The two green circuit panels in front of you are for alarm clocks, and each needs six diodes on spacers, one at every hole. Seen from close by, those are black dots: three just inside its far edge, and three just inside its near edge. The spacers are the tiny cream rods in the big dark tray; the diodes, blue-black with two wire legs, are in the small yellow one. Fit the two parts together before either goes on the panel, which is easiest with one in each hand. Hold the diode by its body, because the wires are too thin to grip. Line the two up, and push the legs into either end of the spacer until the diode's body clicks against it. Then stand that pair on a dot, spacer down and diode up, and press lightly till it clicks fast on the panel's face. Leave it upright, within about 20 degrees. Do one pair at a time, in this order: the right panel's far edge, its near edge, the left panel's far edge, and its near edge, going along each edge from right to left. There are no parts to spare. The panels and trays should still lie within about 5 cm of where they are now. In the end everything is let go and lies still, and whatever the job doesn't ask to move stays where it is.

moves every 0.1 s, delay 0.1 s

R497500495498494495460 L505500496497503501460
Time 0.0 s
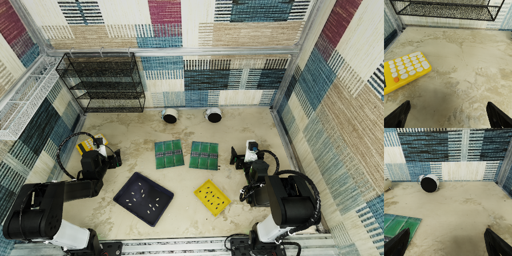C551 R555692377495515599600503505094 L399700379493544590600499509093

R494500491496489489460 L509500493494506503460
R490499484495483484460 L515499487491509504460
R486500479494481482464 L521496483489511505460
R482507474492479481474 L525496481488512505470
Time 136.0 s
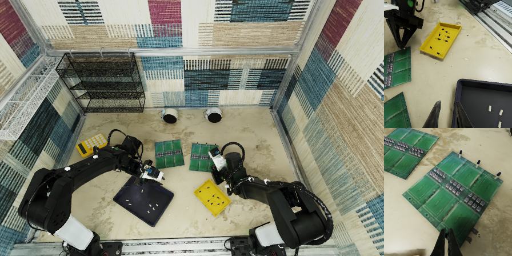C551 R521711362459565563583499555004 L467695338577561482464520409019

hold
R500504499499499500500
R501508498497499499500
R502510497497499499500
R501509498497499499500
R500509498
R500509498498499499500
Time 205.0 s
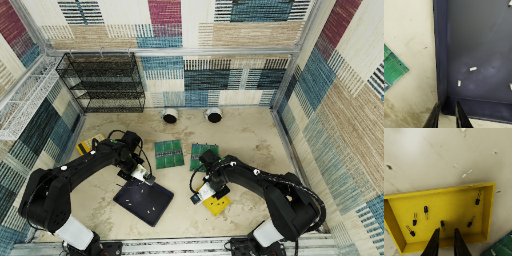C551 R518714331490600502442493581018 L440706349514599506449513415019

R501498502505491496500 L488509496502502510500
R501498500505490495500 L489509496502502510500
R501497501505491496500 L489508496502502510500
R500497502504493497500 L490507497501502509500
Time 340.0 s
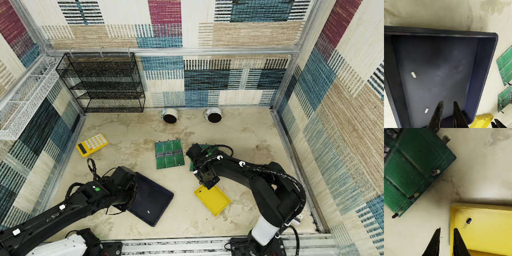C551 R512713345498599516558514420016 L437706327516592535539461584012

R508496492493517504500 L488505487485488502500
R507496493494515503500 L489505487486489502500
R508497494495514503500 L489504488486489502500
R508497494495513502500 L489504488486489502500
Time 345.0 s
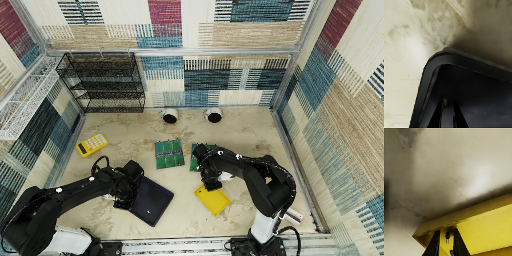C551 R516720341499600499527499404016 L432719323501600501520499598012

L499501498
L500501498
L500501497
L500501498
L500501498
L500501498
L499501498
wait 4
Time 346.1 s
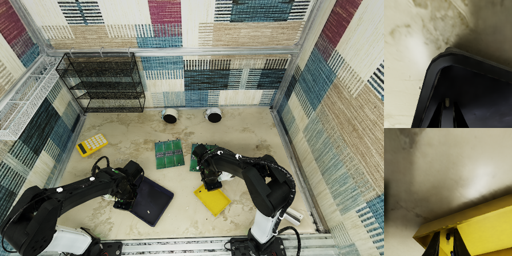C551 R516720341499600498527499404016 L432720322501600500520500598012

hold
R501502499 L500499500
R500503499 L500499501
R500502500 L499501500
L499502499499500501500
R500502500500500500495 L499502499499500501495
R500502500500500500495 L499502500499500501495
R500502499499500500494 L499502499499500501495
R500502499499500500495 L499502499499500501495
R500502499499500500495 L499502499
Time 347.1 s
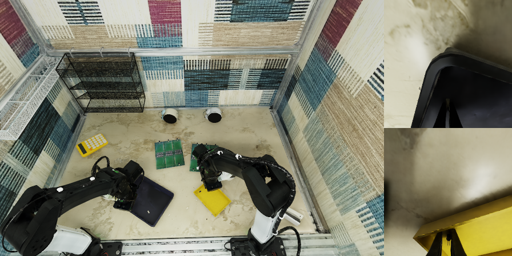C551 R516720341499600499527499404007 L432720322501600500520499598002

R500502499499500500495 L499502499
R500502499 L499502499
R500502498 L499502499
R500502499 L499502499499500501506
R500502498 L499502499
R500497499501498500506 L499496499501502501500
R500492499502497500500 L499490499503503501500
R500488499508491501500 L499484500508509500500
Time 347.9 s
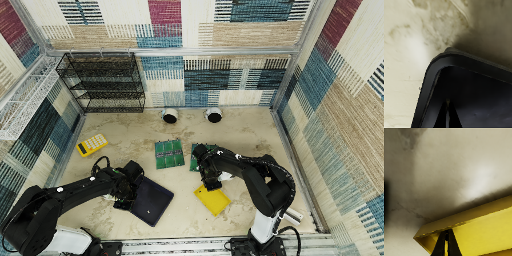C551 R516720341499600499527499404003 L431720322500600500520500598003

R500483500514486501500 L499478502514514499500
R501478501519482501500 L498476504519518499500
R497473507522480502500 L497477504520520500500
R492470513524479504500 L498478506521520501500
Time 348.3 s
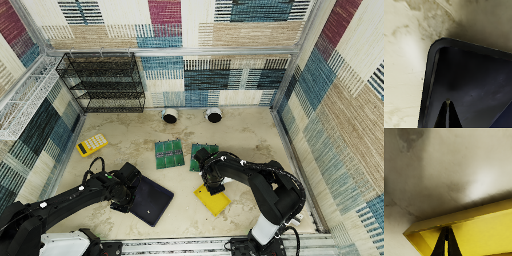C551 R518718338499600508540508408003 L432713321506599514534485593003

R491470515525479504500 L501478509522520501500
R489471514525479504500 L505479513522520500500
R488471514525479504500 L508480517523520499500
R486471515526479504500 L512481520524520499500
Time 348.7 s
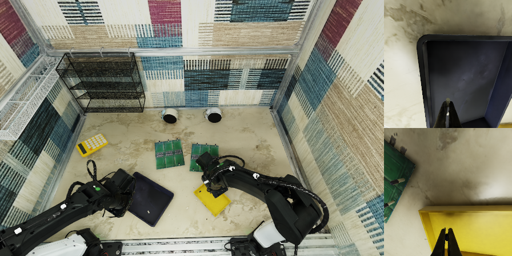C551 R518713339493596526556525421003 L432708321511595529551469580003

R485470516526479504500 L515482521525520498500
R483469516527478504500 L519481524526520498500
R482468516527478505500 L520481525527520497500
R481467516527478505500 L522481527527520496500
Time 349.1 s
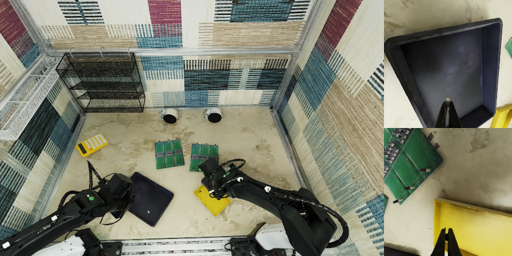C551 R516710339485590541569539439003 L436707323520589542565456562003

R480466516527479506500 L523480527528520495500
R478465517528479506500 L525479527528521495500
R477465516528479506500 L528477527529521494500
R476463516528478506500 L530476527529522493500
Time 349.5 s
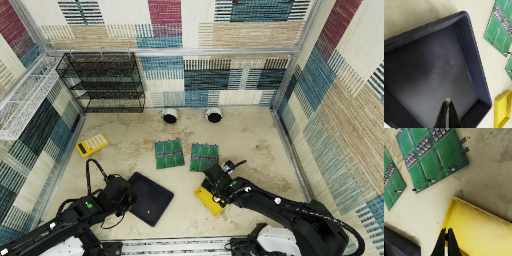C551 R514707341476583551577548459003 L439707327529581551574447542003

R476461516529478507500 L531475526529522492500
R474459514529477508500 L532472526530523491500
R473459513528476509500 L532470527530523490500
R473457513528476509500 L532468526531523490500
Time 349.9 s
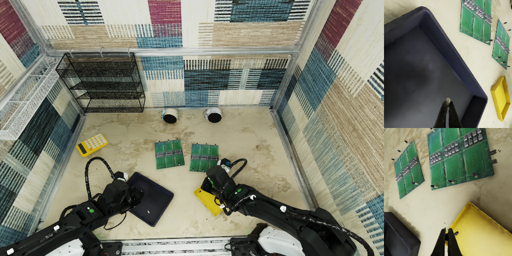C551 R511704342465572560583554484003 L445707330543570557578440516003

R474456513529476510500 L533466525532523490500
R473454511530476510500 L533465524532524490500
R473453510530476510500 L533463524533524489500
R472450509531475510500 L533459524534524488500
